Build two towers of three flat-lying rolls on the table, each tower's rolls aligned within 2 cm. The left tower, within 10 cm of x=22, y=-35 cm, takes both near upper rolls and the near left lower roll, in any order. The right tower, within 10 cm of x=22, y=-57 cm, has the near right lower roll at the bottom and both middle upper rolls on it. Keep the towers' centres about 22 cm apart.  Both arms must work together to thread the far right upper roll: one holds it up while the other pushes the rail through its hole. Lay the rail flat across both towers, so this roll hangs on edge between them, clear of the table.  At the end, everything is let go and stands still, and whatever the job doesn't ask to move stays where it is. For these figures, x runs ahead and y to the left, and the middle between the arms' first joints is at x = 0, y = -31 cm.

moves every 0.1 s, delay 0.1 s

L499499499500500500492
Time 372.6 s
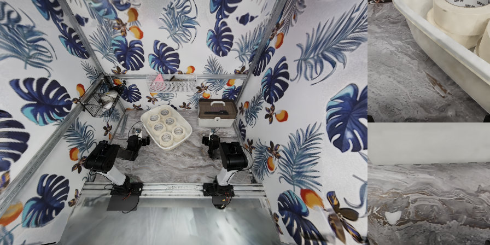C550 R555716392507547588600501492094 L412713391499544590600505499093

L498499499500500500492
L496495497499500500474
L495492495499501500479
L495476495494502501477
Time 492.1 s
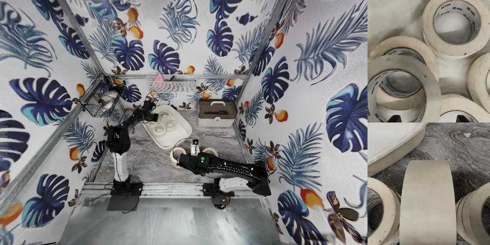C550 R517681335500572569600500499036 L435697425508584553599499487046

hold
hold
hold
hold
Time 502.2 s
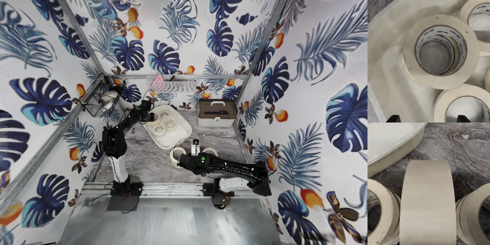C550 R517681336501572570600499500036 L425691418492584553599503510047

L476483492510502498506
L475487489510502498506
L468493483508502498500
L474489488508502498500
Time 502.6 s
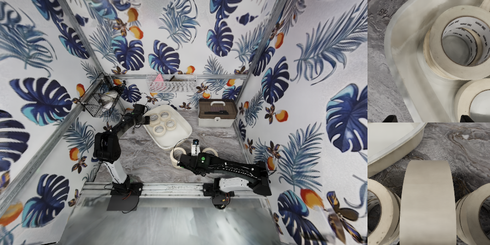C550 R517681336501572570600499500036 L414694411491582556599503511053

L475487490509502498500
L476489489509503498500
L470494483508502498500
L475491488507502498500
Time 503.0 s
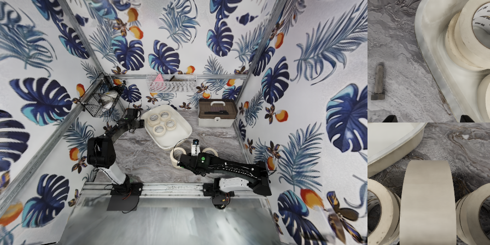C550 R517681336501572570600499500036 L406696406491581558599502513053

L476490489508503499500
L476491489509504499500
L471495483508503499500
L477492488508503499500
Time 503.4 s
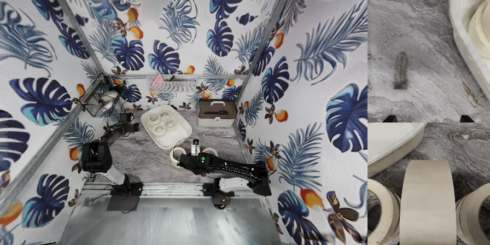C550 R517681336501572570600499500036 L396699400490580560599502514053

L478491490508503499505
L477493489508504499505
L470496483508503500500
L476494487507504500500
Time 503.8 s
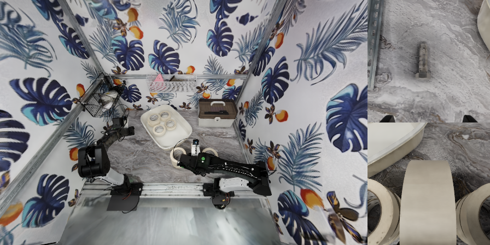C550 R517681336501572570600499500036 L386702394490578561599501516057

L478493489508505500500
L478492490509505500500
L473496485509504500500
L478494488508504500500
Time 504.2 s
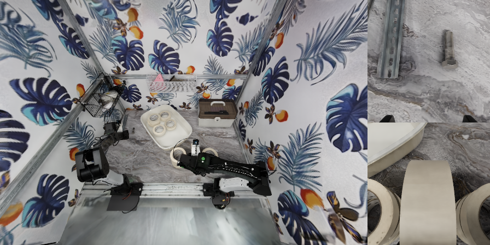C550 R517681336501572570600499500036 L376705387489577562598500518057

L483492494508505501500
L486491498508506501500
L486492498508505501500
L488494498507505501500
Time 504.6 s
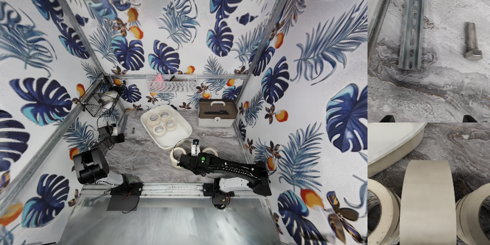C550 R517681336501572570600499500036 L367707383488575565598500518057

L491495499506505500500
L494495500505505500500
L496496501505504500500
L497499502504504499500
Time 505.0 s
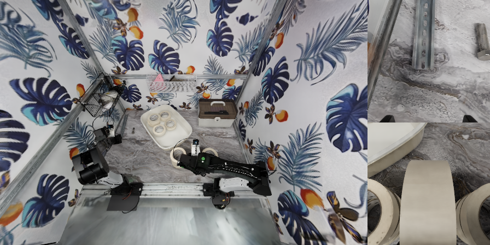C550 R517681336501572570600499500036 L364707381488573567598500517057

L497501504503503499500
L495502505503503499500
L496500505504503499500
L497497505504503499500
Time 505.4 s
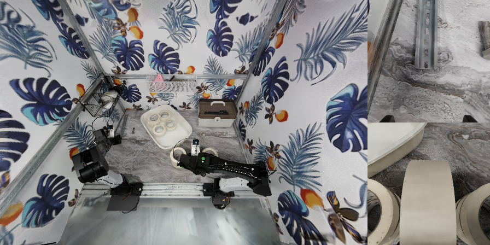C550 R517681336501572570600499500036 L363709381488574567599500517057

L499495505504503499500
L501495504503503499500
L501495503503502499500
L501494503503502499500
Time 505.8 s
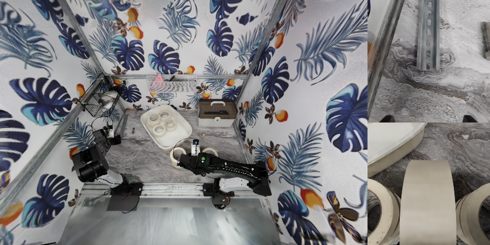C550 R517681336501572570600499500036 L362709382489573567599500517057

L501494503503502499500
L500495503503502499500
L500495502
L500496502
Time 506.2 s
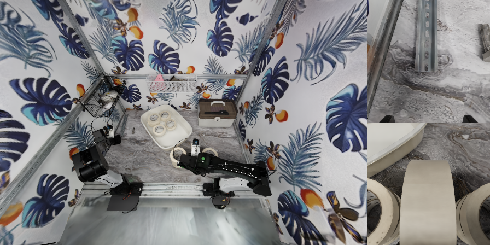C550 R517681336501572570600499500036 L362709382490572569599499516057

L500497502
L499498501
L499498501
L499498501
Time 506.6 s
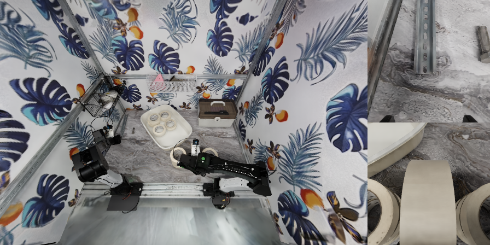C550 R517681336501572570600499500036 L363708383491571570599498515057

hold
hold
L499498500
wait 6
L496506513503500501500
L493513526506501502500
L494514526506501501500
L496520529506501500500
L497517532507501500500
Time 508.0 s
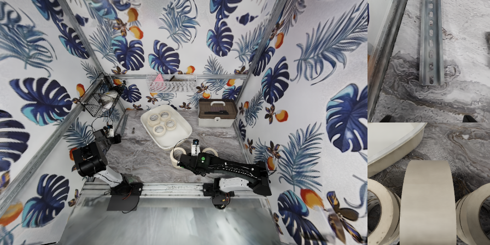C550 R517681336501572570600499500036 L359712387490569572599500515057

L498518535507501500500
L499517531506501500500
L500510522505500500500
L500508518504500500494
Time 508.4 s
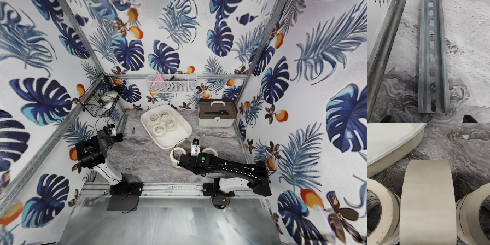C550 R517681336501572569600499500036 L358718396490566575599500513057

L501510516503500499494
L502514515
L504516512
L505514510
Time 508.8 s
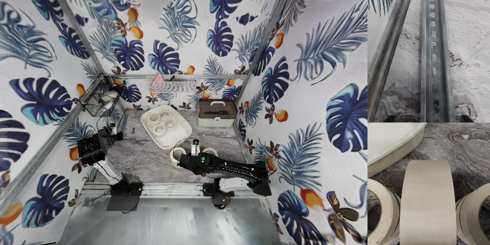C550 R517681336501572569600499500036 L357720400490563577599500513052

L504513509
L503513509
L503515508
L504514506
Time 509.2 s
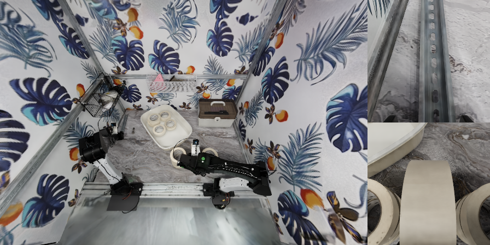C550 R517681336501572569600499500036 L356722403490562577599500512052

L505512504
L505509502
L504509501
L504509501
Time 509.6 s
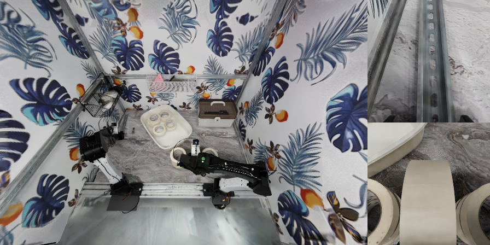C550 R517681336501572569600499500036 L357722404490562578599500512052

L504509501
L503509500
L502506500498499499460
L500503499499499500460
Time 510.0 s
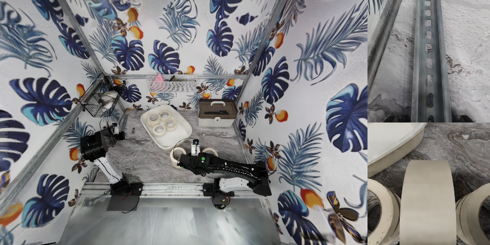C550 R517681336501572569600499500036 L358724404491563577599499513042

L500501500500499500467
L499501499500499500467
L499501499500500500467
hold
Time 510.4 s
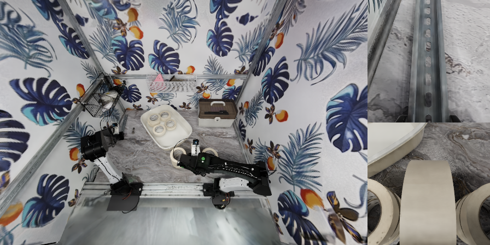C550 R517681336501572569600499500036 L358724404491563577599499513034

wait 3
L501493499
L502485498
L504467492505502501490
L507450485509504501490
L511438480513510501490
L512429481518516502490
L518433482518522502490
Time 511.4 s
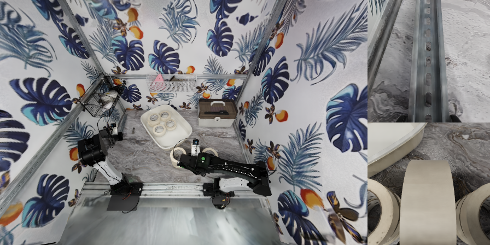C550 R517681336501572569600499500036 L360716399493561579599497511034

L528443479516527502490
L541457477511530501490
L549466475508531500490
L545474479506526500490
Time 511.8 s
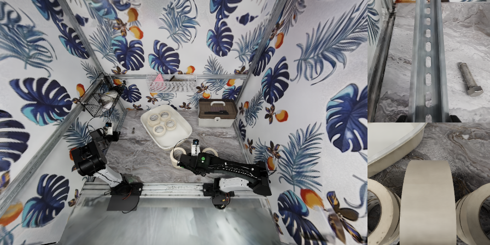C550 R517681336501572569600499500036 L364702392508552585600498492034

L546476477505526500490
L546476475505526500490
L542477476505524499490
L544476474505524499490
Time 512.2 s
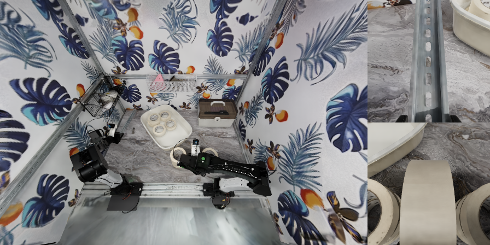C550 R517681336501572569600499500036 L375698387525552582596498472034

L546475473505525498490
L542475475506523498490
L544472475506525498490
L546469475507526498490
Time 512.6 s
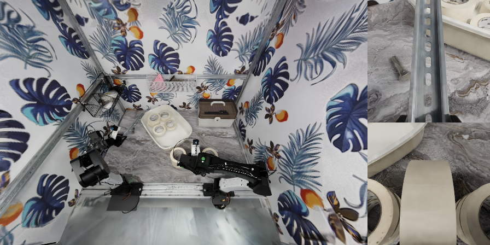C550 R517681336501572569600499500036 L384697380540553575589496455034

L543468477507524498490
L547467474508525496490
L550467472507526495490
L546469474507523495490
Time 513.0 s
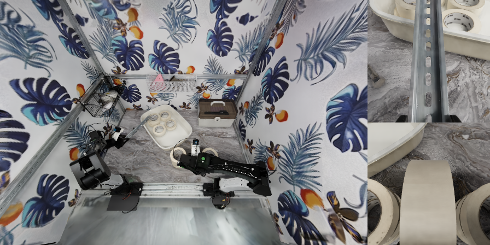C550 R517681336501572569600499500036 L393693374552554566579498439034

L548468472507524494490
L549467470506524493490
L545467473506522492490
L546466471506522492490
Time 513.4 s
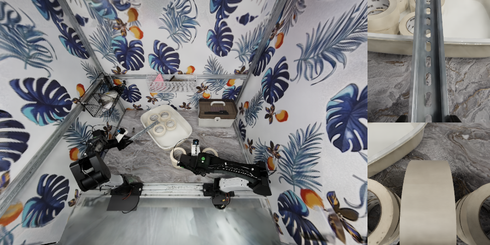C550 R517681336501572569600499500036 L404690367564555553565498424034

L548466469505522491490
L544466471505520491490
L545465469505520490490
L546465468504520490490
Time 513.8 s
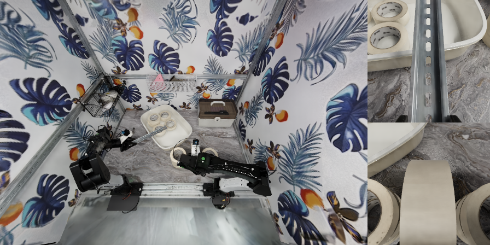C550 R517681336501572569600499500036 L415687360574556537545500411034

L543466470503518489490
L544466469502519489490
L544467468501519490490
L539468472501516490490
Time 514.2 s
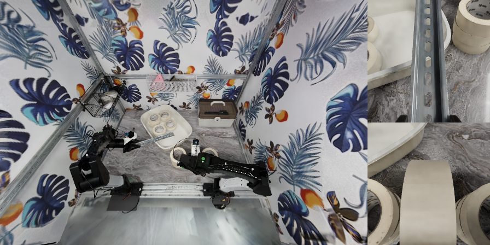C550 R517681336501572569600499500036 L425684354580556523528500404034

L538477474500516493490
L535485477499516496490
L528487481498512496490
L522494486498509499490
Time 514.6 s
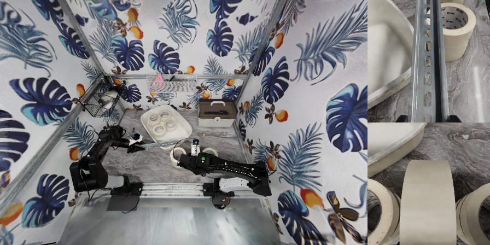C550 R517681336501572569600499500036 L436682349582556507509501400034

L516499491498506501490
L514502493498505502490
L514503492496504501490
L512503492495502500490
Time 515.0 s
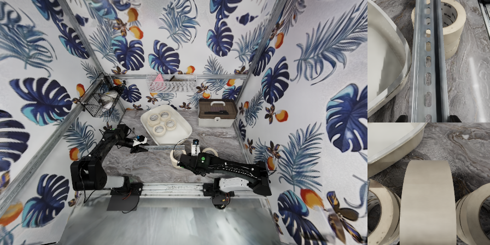C550 R517681336501572569600499500036 L440684348579561502500503400034

L509500492495501499490
L508500491494500498490
L508501490494500498490
L510502489494500498490
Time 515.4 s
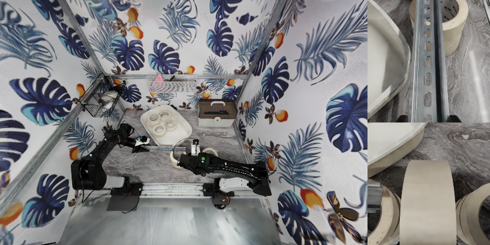C550 R517681336501572569600499500036 L441686348576565501498504400034

L510503488494501498490
L509501489494500498490
L507498489495500497490
L506496489495500496490
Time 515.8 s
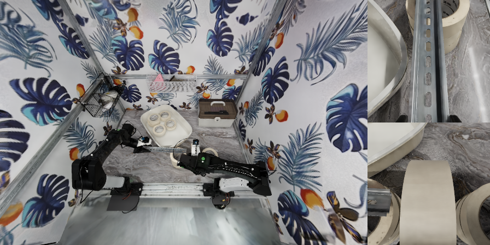C550 R517681336501572569600499500036 L443689348574567500497503400034

L505495489495500495490
L506494488494500495490
L506494488494500495490
L506493488494500495490
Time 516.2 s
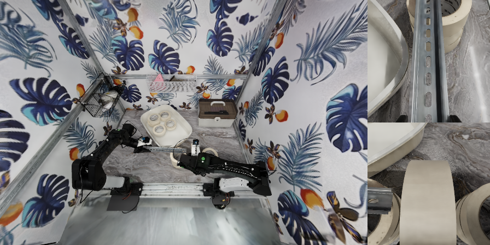C550 R517681336501572569600499500036 L443689349574568500497503400034

L505493488495500495490
L505493490496500495490
L505493493498500495490
L504493496500500496490
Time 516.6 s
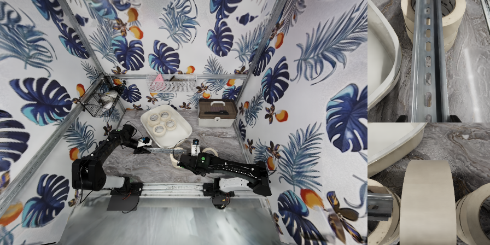C550 R517681336501572569600499500036 L444689346575566497498498400034

L503494498
L501497500
hold
hold
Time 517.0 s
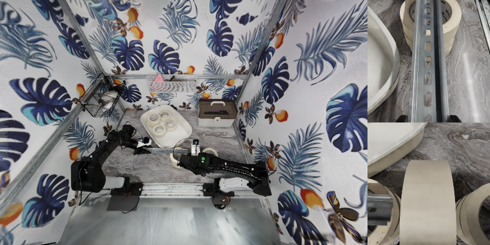C550 R517681336501572569600499500036 L444687345577564497497499400034

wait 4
L501501502
L504501502500499501490
L508501503
L512501503
L515500504
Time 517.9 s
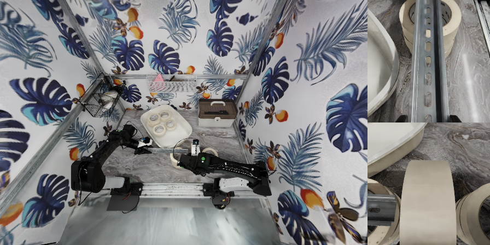C550 R517681336501572569600499500036 L446687345577564496497498400034

L516499505501497501490
L517499505502497501490
L518499506502497502490
L518500507503496502490
